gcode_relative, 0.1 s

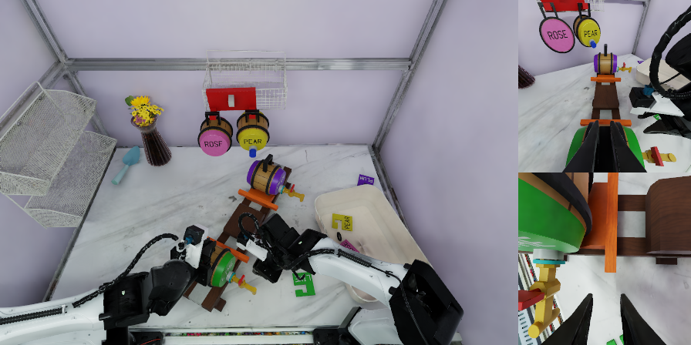R 185 -60 87, 15 46 -87, 88 -47 -10, 33. L 195 67 210, 83 -44 -34, -46 -89 0, 14. Camera -126 -55 884, 64 -1 -77, -2 -100 0

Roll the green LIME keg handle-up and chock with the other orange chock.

T1 G91 G1 X0.0 Y0.0 Z0.0 A0.0 B0.0 C0.0 S34.4
T2 G91 G1 X1.0 Y-0.3 Z-0.1 A-0.1 B0.3 C0.0 S12.7
